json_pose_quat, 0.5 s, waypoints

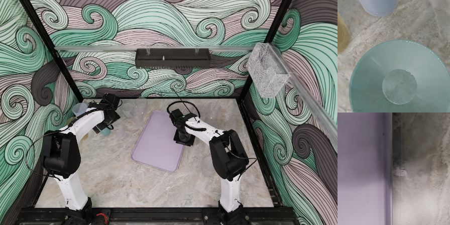R 347 -140 59, 17 -7 -98, -31 -95 2, 37. L 433 303 128, 38 45 -81, 75 -66 -2, 96. Camera -129 -58 877, 65 0 -76, 0 -100 -1
{"right": {"position": [0.347, -0.140, 0.059], "rotation": [0.023, 0.984, -0.153, 0.090], "gripper": 0.037}, "left": {"position": [0.433, 0.303, 0.128], "rotation": [0.135, -0.868, -0.388, -0.278], "gripper": 0.096}}

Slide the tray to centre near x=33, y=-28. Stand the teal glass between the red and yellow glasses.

{"right": {"position": [0.350, -0.139, 0.027], "rotation": [0.018, 0.983, -0.153, 0.103], "gripper": 0.036}, "left": {"position": [0.452, 0.320, 0.105], "rotation": [0.126, -0.869, -0.387, -0.280], "gripper": 0.097}}
